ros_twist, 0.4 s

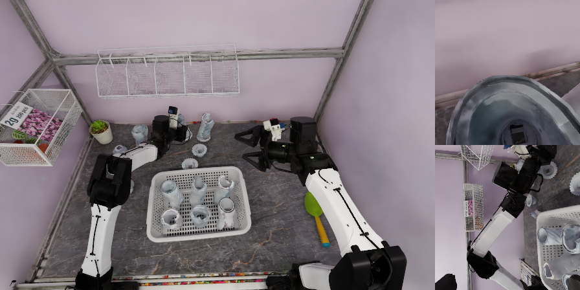R 333 -135 323, 42 86 -29, -4 -30 -95, 88. L 644 108 110, 87 -29 -39, -31 -95 1, 58. Camera -116 -50 876, 64 -1 -77, -3 -100 -1

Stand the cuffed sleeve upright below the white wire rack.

right_twist: {linear: {x: 0.000, y: 0.000, z: 0.000}, angular: {x: -0.01, y: -0.01, z: 0.01}}
right_gripper: {position: 0.089}
left_twist: {linear: {x: -0.001, y: 0.001, z: -0.027}, angular: {x: 0.00, y: 0.01, z: 0.00}}
left_gripper: {position: 0.017}
